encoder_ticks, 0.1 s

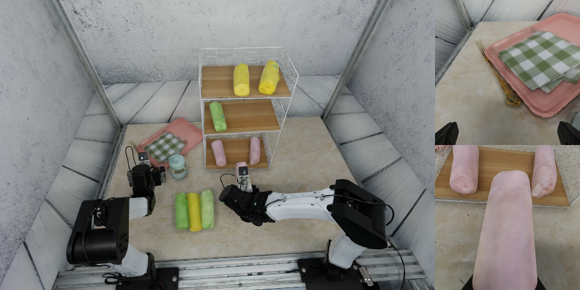R joints 61 99 53 -14 48 46, 287 -43 83, 81 -6 -59, -2 -100 8, 38. L joints 1 89 26 36 -11 1, 393 348 85, 87 21 -44, 19 -98 -10, 93. Camera -117 77 830, 64 -3 -76, -6 -100 0
2745,3172,2652,1883,2590,2573,38,2065,3056,2345,2452,1921,2056,93

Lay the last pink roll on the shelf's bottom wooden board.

2720,3143,2655,1902,2563,2561,0,2065,3056,2345,2452,1921,2056,93
